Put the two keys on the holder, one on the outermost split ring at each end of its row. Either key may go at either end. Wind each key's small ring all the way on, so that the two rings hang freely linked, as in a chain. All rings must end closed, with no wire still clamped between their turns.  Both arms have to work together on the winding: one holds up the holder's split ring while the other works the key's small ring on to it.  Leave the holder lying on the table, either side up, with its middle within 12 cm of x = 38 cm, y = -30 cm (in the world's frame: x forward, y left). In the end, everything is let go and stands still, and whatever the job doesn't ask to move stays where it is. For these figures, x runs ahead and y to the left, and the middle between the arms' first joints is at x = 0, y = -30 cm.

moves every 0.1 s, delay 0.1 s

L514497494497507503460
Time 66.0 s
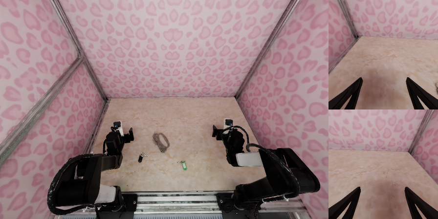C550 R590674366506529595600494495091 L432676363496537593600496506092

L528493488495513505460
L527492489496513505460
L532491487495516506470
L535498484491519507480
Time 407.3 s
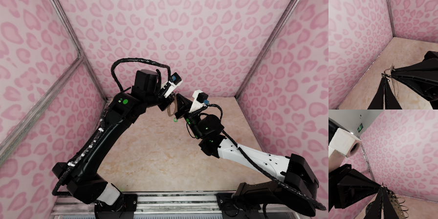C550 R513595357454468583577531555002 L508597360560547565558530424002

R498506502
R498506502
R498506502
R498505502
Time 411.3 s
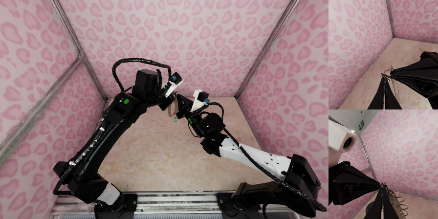C550 R514596358450470581574533558002 L509597360561546565558531424002

R509499506496501509499 L497501498
R508500504496500509499 L497501498
R507499503497501506499 L497501498
R506500503498501504499 L497501498
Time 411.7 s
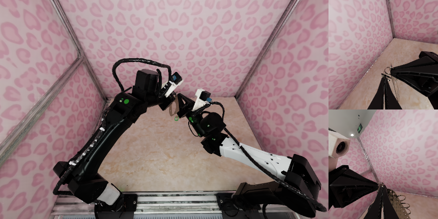C550 R515596359451470582570541558002 L509597361561545565558531424002

R506499503499502502499 L497501498
R506500503 L497501498
R506499503500503501499 L497501498
R506499503500503500499 L497501498
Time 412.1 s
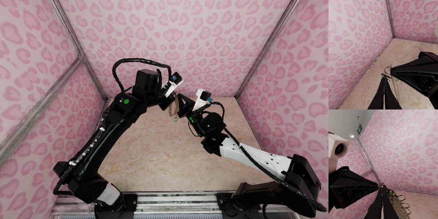C550 R515596359451470582569543558002 L509597360561546565558531424002

R506499503500503500499 L497501498
R506499503500503500499 L497501498
R506499503500503500499 L497501498
R506499503500503500499 L497501498
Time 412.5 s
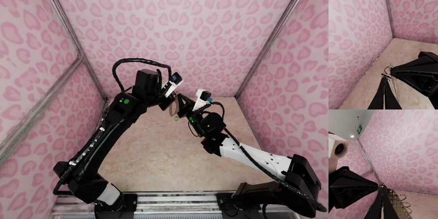C550 R515596359451470582569543558002 L509597360561546565558531424002

R506499503500503500499 L497501498
R506499503500503500499 L497501498
R506499503500503500499 L497501498
R506499503500503500499 L497501498
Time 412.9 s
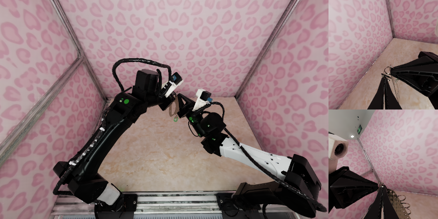C550 R515596359451470582569543558002 L509597360561546565558531424002

R506499503500503500499 L497501498
R506499503500503500499 L497501499
R506499503500503500499 L497501498
R506499503500503500499 L497501498
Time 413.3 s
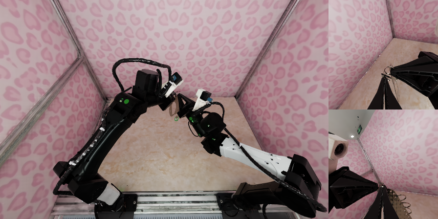C550 R515596359451470582569543558002 L509597360561546565558531424002

R506499503500503500499 L497501499
R506499503500503500499 L497501499
R506499503500503500499 L497501498
R506499503500503500499 L497501499
R506499503500503500499 L497501499
R506499503500503500499 L497501498
R506499503500503500499 L497500498
R505499503496501507499 L497501499
R504500502493498514499 L497501499
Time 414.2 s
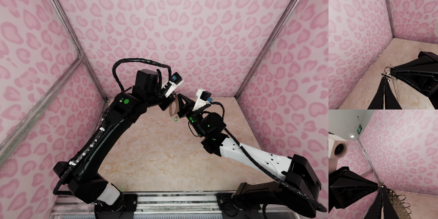C550 R515596359451470582568544558002 L509597360561546565558531424002

R503500502489496519499 L497501499
R502500501488494522499 L497500499
R501500501487494524499 L497500499
R500500500487493525499 L497500499
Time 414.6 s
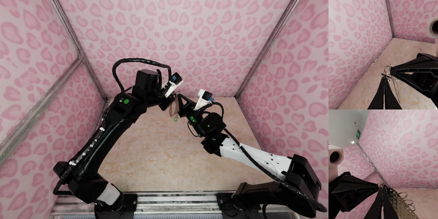C550 R515597359451470582552565555002 L509597360561546564557530424002

R499500499486493526499 L498499499
R498500499486493526499 L498499499
R497500498486493526499 L498498499
R496501498487492526499 L498498500
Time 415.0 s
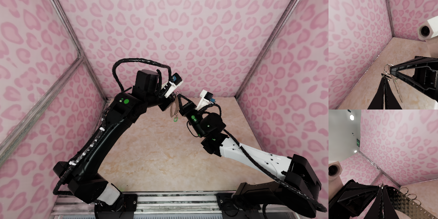C550 R515597359452470582531582548002 L509598360561547564557530423002

R494501497487492526499 L498497500
R494501497487492526499 L498497501
R492501496487491526499 L498496501
R491501496487491526499 L499497501
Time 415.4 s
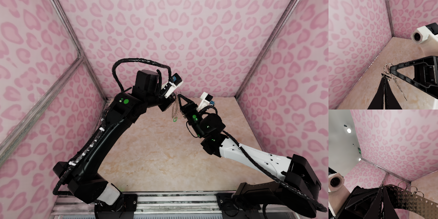C550 R515597359453470583510592538002 L509598359561547563557530423002

R492500496491493519499 L499497502
R492500497495495512499 L499498502
R492500497498497507499 L499498503
R492500497500498504499 L500498502
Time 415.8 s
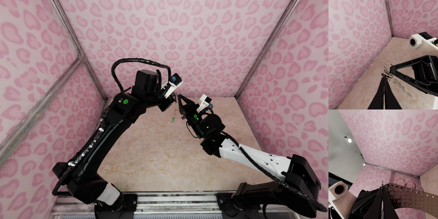C550 R515597359454470583494595531002 L508598359561547563557530423002

R492500497 L500498502
R492500497 L500498502
R492500497 L500498502
R493500497 L501498502
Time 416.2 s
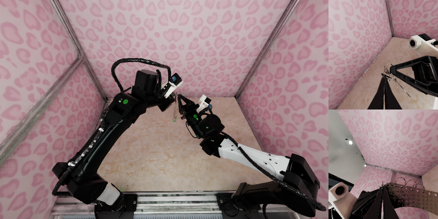C550 R515597359455469584492595530002 L508598359561547564557530424002

R493500496 L501498501
R494500496 L501498501
R495500497 L501498501
R496500498 L501499501
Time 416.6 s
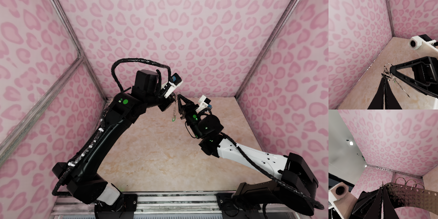C550 R515597359456469584492595531002 L508597359560547564557530424002

R496500498 L501498501
R497500498 L501499501
R497500498 L501498501
R497500498 L501499501
R498500499 L501499501
R498500499 L501499501
R498500499
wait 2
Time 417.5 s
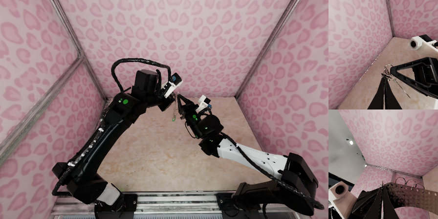C550 R514597359455469584492595531002 L508597360560547564558530424002

hold
hold
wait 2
R500501501498499502499 L500501501502502494500
R500501501496498505499 L500501501505504489500
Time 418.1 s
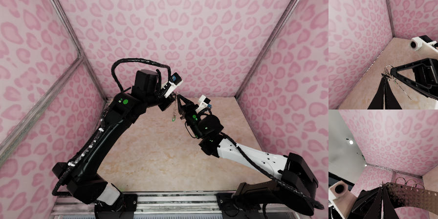C550 R514597359455469583492595531002 L508597360561546565558531424002

R500501501495497508499 L501500499508507485500
R501500502494497511499 L503497499508508482500
R502499501494497512499 L505495501509509481500
R502499501494497513499 L507494501509510480500
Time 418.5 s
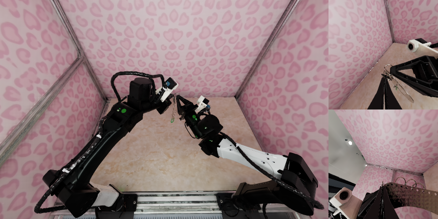C550 R513599359453470583487595527002 L507600360569531565559529424002

R502499501494497513499 L507492501510510479500
R502498501494496514499 L507492500510511479500
R502498500494496514499 L507491500510511479500
R502498500494496514499 L506489499510511479500
